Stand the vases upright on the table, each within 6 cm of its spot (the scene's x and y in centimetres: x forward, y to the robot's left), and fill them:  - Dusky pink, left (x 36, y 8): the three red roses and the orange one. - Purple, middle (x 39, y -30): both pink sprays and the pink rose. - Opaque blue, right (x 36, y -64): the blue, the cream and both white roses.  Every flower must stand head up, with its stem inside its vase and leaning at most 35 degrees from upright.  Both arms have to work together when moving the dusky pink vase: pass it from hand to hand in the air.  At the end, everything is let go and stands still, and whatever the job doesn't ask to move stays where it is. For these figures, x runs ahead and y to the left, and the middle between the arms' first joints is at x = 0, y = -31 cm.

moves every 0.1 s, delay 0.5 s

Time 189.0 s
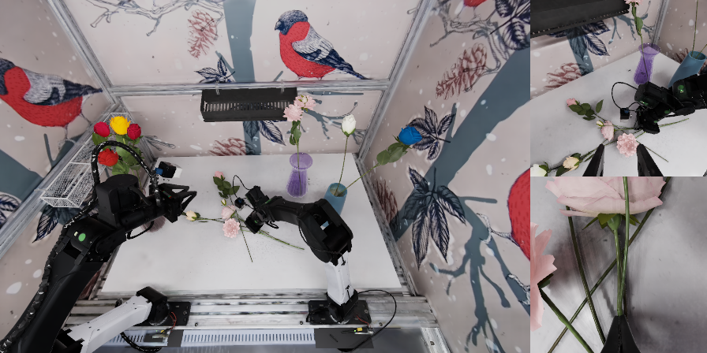C550 R481716360457589516556512582003 L443627343553543573581501441030

R552465483515497502498
R550463481516497501498
R544458481518497501498
R538455482519498501498
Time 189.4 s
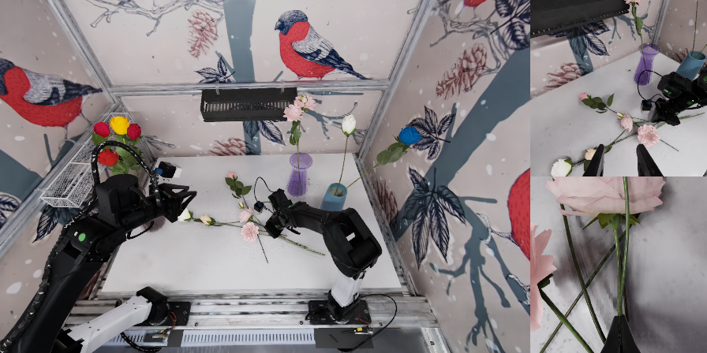C550 R499713356457589519557510582003 L443627343553543573581501441030

R526461485517499501498
R517468488515500501498
R507485490508499501498
R503496492503499501498
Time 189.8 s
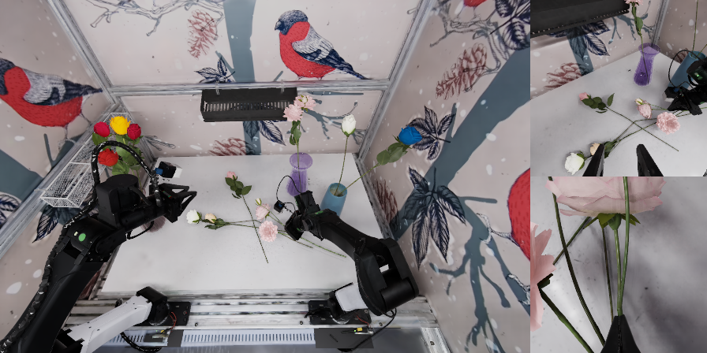C550 R517701353457584533559498581003 L443627343553543573581501441030

R501502494
R499503495
R499502495
R499502496
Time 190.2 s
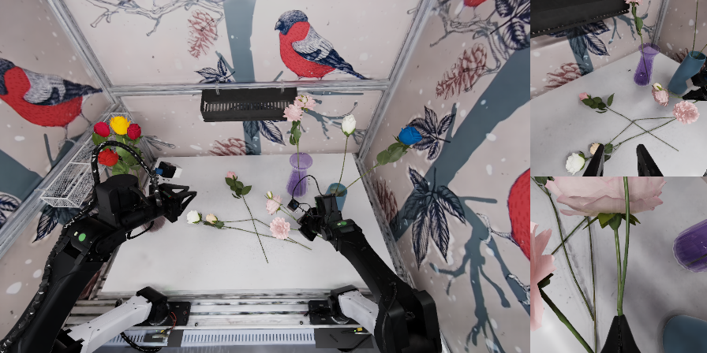C550 R526686351457574551560482578003 L443627343553543573581501441030

R499500497
R499497499
R499497500
R499498501
